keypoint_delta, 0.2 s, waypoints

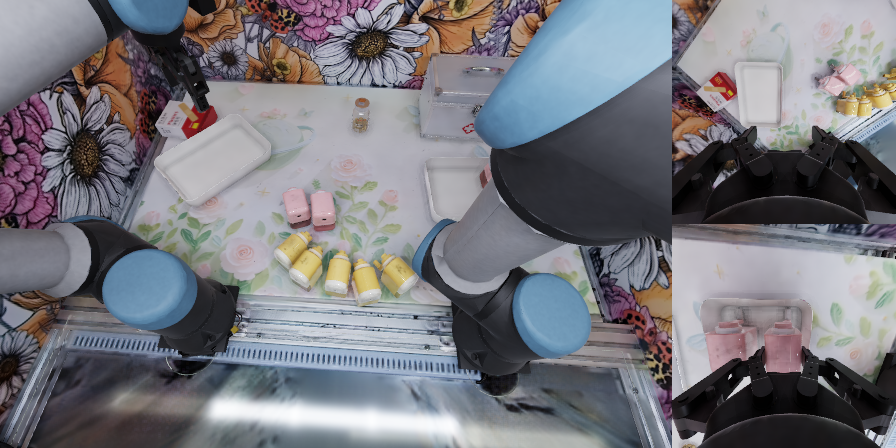R 421 615 410, 0 100 0, 1 0 -100, 51. L -264 385 469, -3 100 -1, 70 1 -71, 85. Camera 689, 0 88 47, 100 0 0

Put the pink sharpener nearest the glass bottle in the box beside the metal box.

R500503500500500460500500540
